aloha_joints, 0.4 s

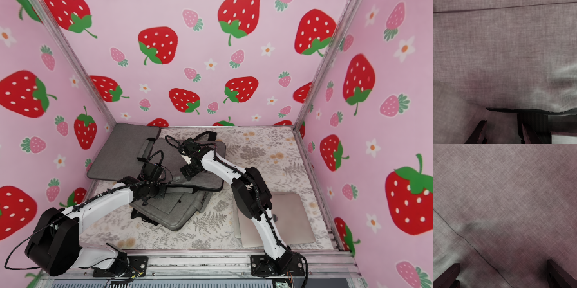R joints 42 126 106 -46 0 -1, 394 40 79, 30 27 -91, 67 -74 0, 89. L joints -26 83 49 -35 -10 -19, 293 196 64, 40 -1 -92, -8 -100 -2, 32. Camera -92 -88 879, 63 1 -78, 0 -100 -2
[-0.449, 1.449, 0.854, -0.604, -0.172, -0.333, 0.35, 0.731, 2.196, 1.850, -0.810, -0.002, -0.015, 0.97]

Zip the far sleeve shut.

[-0.449, 1.449, 0.854, -0.604, -0.173, -0.333, 0.10, 0.729, 2.207, 1.828, -0.827, 0.002, -0.018, 0.98]
